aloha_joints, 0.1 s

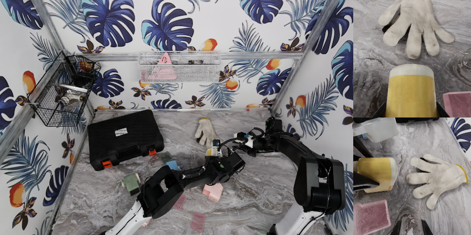R joints -8 102 68 -30 -51 -82, 406 -234 124, 38 73 -57, 92 -23 32, 21. L joints -62 138 109 -32 -43 -50, 370 -128 61, 77 2 -64, 1 -100 -1, 46. Camera -96 56 872, 67 -1 -74, -2 -100 0
[-1.082, 2.402, 1.903, -0.551, -0.746, -0.866, 0.50, -0.145, 1.783, 1.193, -0.530, -0.892, -1.428, 0.23]

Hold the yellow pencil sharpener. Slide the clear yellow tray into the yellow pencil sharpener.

[-1.081, 2.401, 1.931, -0.583, -0.737, -0.857, 0.64, -0.145, 1.783, 1.193, -0.530, -0.892, -1.428, 0.22]
